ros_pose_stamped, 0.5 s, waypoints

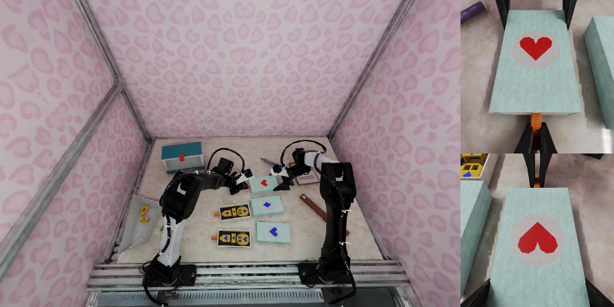R 405 -160 27, -11 77 -62, 99 14 0, 80. L 384 -17 22, 11 -77 -63, -99 -14 0, 9. Camera -112 66 893, 64 0 -77, -1 -100 0
right_pose: {position: {x: 0.4049, y: -0.1604, z: 0.0270}, orientation: {x: -0.590, y: -0.681, z: -0.286, w: 0.327}}
right_gripper: {position: 0.0801}
left_pose: {position: {x: 0.3836, y: -0.0171, z: 0.0217}, orientation: {x: 0.683, y: -0.591, z: 0.324, w: 0.281}}
left_gripper: {position: 0.0086}

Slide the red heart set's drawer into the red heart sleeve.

right_pose: {position: {x: 0.4048, y: -0.1604, z: 0.0270}, orientation: {x: -0.590, y: -0.681, z: -0.285, w: 0.328}}
right_gripper: {position: 0.0924}
left_pose: {position: {x: 0.3848, y: -0.0175, z: 0.0230}, orientation: {x: 0.682, y: -0.591, z: 0.326, w: 0.282}}
left_gripper: {position: 0.0263}
